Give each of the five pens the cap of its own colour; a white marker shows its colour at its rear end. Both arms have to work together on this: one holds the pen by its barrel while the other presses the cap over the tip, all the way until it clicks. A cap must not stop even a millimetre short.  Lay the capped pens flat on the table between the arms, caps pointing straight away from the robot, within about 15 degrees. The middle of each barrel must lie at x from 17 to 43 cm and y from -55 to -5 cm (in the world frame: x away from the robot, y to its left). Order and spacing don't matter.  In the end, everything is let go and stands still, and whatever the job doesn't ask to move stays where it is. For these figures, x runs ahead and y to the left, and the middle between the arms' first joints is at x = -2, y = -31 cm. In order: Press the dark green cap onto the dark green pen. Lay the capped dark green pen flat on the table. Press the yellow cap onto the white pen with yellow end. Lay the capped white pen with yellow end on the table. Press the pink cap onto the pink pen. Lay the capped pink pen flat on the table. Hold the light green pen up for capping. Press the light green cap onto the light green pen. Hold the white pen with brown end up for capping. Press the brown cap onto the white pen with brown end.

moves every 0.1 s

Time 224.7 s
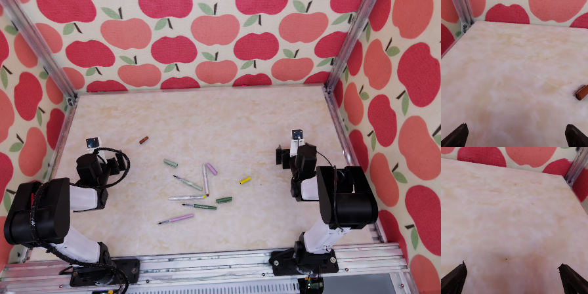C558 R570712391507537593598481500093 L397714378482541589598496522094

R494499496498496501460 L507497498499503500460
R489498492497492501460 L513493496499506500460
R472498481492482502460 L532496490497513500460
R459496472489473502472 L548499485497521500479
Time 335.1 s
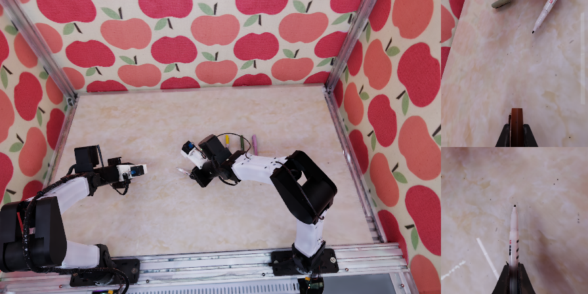C558 R472717361433572517546522586009 L434712362561558554517557420013

R471474476493454513492 L539482479534532501490
R486483475494468508492 L537484489526525500490
R495491477495479504492 L534486494520520498490
R500494482496488502492 L521487498515513497490
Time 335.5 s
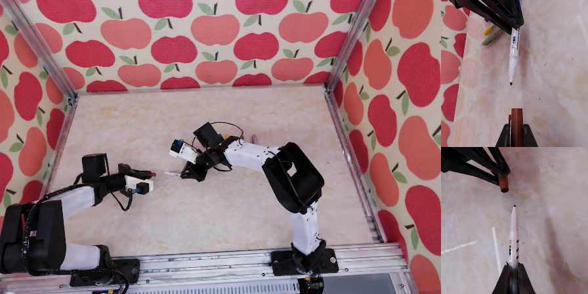C558 R466714357426567493517529594009 L443712357572550549499570429013

R500493488498493503492 L512487500511508497490
R498491492499495503492 L507485500510506497490
R498491494499496503492 L506485499509505497490
R498491495499497503492 L506486498508505496490
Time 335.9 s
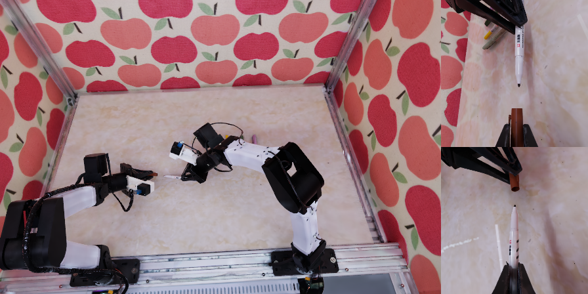C558 R466713355426567489514530594009 L444712358573549548497573431013

R498492497499498503492 L506486498507504496490
R498493499 L505487498506504497490
R498494500 L503489500505502498490
R499495501 L502492500503501499490
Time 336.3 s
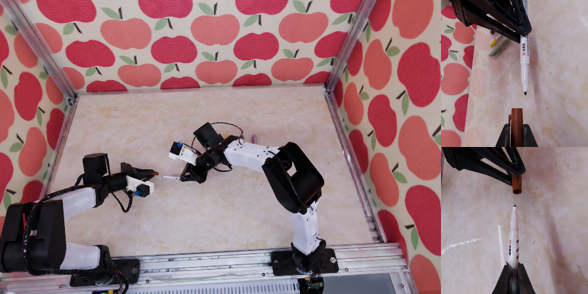C558 R466712354425565487512531594009 L445709357576544548497576435013

R500496501 L500497500
R500497501
R500497501
R500497501
R500497501
R500497501
R500497501
R500498500
R500498500
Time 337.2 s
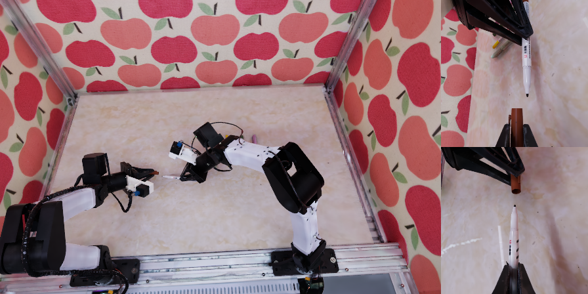C558 R465712354425565487511531594009 L445708357576543548497577436013

R500498500
hold
hold
hold
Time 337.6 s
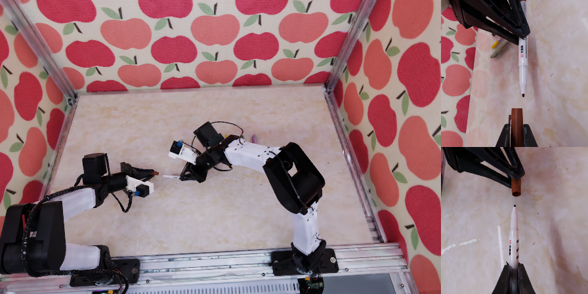C558 R465711354425565488511531594009 L445709357576544548497576435013

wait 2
R500501500502498500492 L500502499
R500501500504496500492 L500504497499500500490
R500501500504496500492 L500504497
R500501500503497500492 L500503498
hold
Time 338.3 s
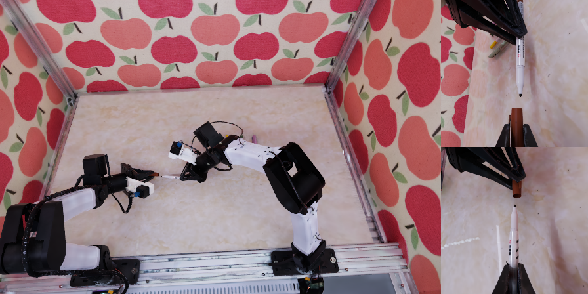C558 R465711354425565487509529595009 L445709356576544548497576435013

hold
hold
hold
hold
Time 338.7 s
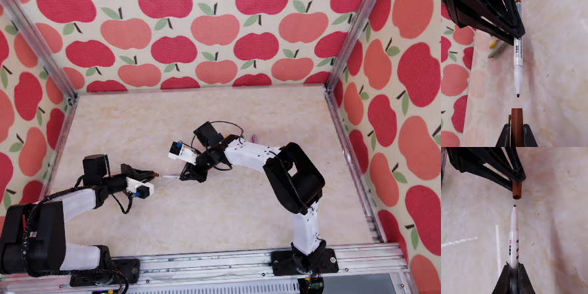C558 R465711354425565487508528596009 L445710356576544547497575434013

hold
hold
hold
L503499500501501500490
L507499500501502500490
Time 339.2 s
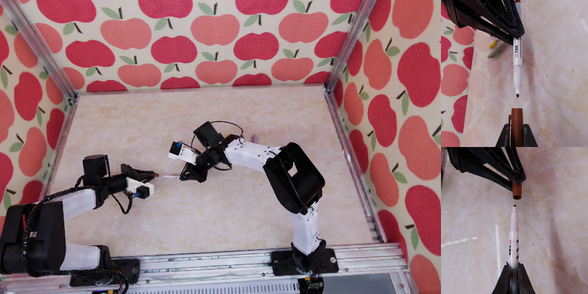C558 R465711354425565487508528596009 L446710356576544547497576435013

L509499499501503500490
L510499498500504500490
L509500497500504500490
L509500497500504500490
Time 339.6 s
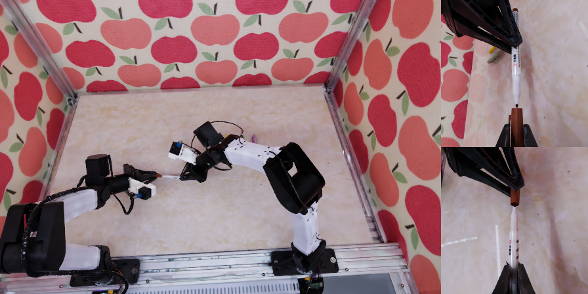C558 R465711354425565487508528596009 L448710355578544545495576435013

L508500498
L506500498
L504500499
L504500499
L504500499
L504500499
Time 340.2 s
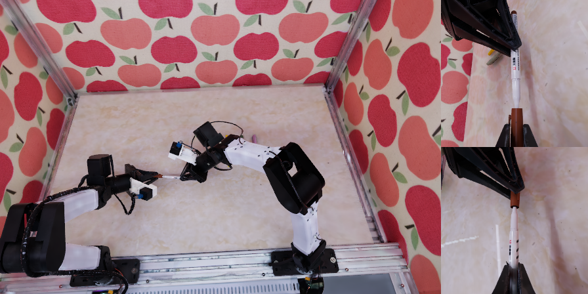C558 R466711354425565487508528596009 L449710355578544545494576436013

L503500499
L503500499
L502499499
L502499499
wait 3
R497500501 L504499499
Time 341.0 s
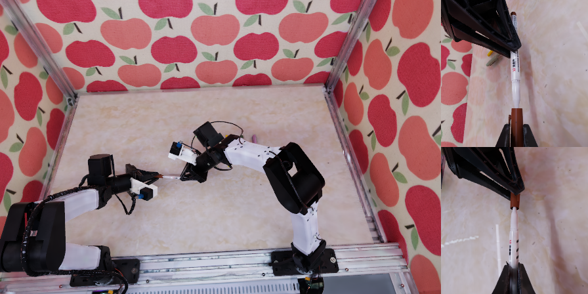C558 R466711354425565487508528596009 L450710355578544544493576435013

R495501501501501501492 L508499498
R493500501 L510499498
R491501503 L511499498
R490501503 L512500498
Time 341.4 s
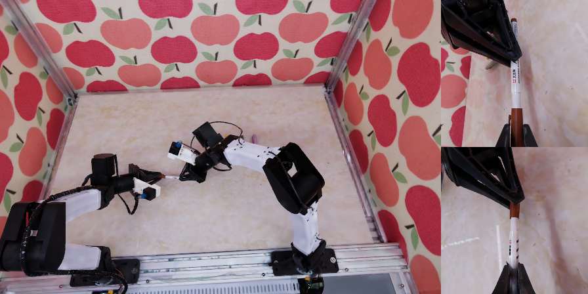C558 R465711354425565488510529595009 L452710355578545543493575435013

R490501504 L511500498
R487500503 L515499496
R485500502 L517499495
R486501501 L518500494
